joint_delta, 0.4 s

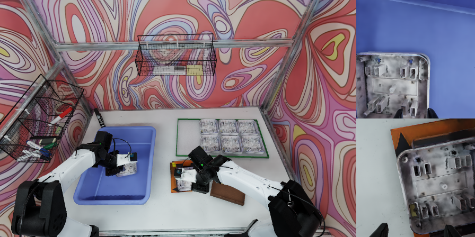R joints 38 84 52 -43 -8 -43, 220 -103 77, 14 27 -95, 98 -16 10, 52. L joints -5 88 57 -44 14 73, 304 235 79, 21 -26 -94, -97 -20 -16, 23. Camera -100 -44 873, 66 1 -75, -1 -100 -3

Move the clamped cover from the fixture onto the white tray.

R487485500525439368501 L500500500500500500501
